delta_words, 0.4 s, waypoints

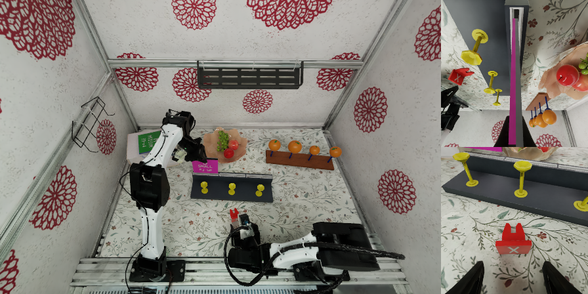R 84 850 272, -23 48 85, 97 0 26, 65. L -68 721 511, 50 87 -4, 5 1 100, 6. Camera 894, 0 78 63, 100 0 0

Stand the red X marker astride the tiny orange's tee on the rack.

R left 7 down 11 away 19 ccw 1 open 1 L down 5 away 1 tipaway 0 close 6
